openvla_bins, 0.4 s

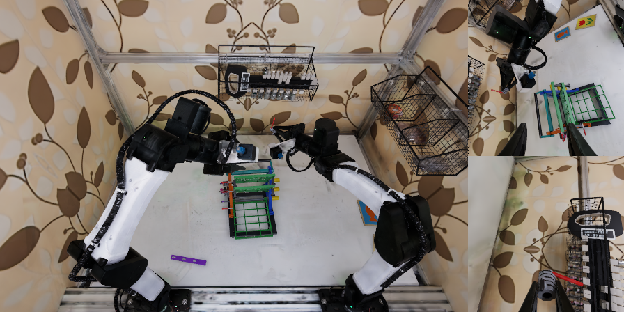R 151 -88 850, -69 -42 59, -7 -76 -64, 16. L 18 8 615, 74 18 64, -12 98 -14, 40. Camera 898, 0 -63 -77

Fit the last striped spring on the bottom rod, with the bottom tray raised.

97 163 63 185 79 85 0 128 128 128 128 128 128 112
